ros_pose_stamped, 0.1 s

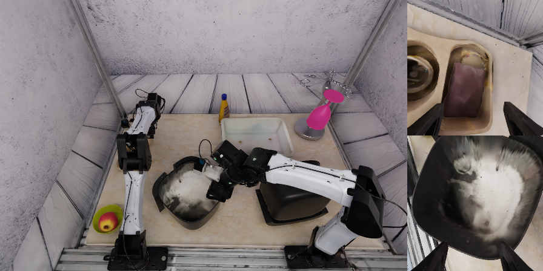R 185 40 180, 12 49 -86, 93 -36 -7, 60. L 562 378 72, 26 51 -82, 91 15 38, 71. Camera -176 53 880, 65 2 -76, 0 -100 -3
right_pose: {position: {x: 0.1853, y: 0.0399, z: 0.1800}, orientation: {x: -0.801, y: -0.539, z: -0.193, w: 0.175}}
right_gripper: {position: 0.0598}
left_pose: {position: {x: 0.5624, y: 0.3784, z: 0.0719}, orientation: {x: -0.580, y: -0.758, z: -0.294, w: 0.054}}
left_gripper: {position: 0.0711}

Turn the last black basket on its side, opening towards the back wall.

right_pose: {position: {x: 0.1699, y: 0.0484, z: 0.1921}, orientation: {x: -0.713, y: -0.632, z: -0.202, w: 0.225}}
right_gripper: {position: 0.0602}
left_gripper: {position: 0.0723}
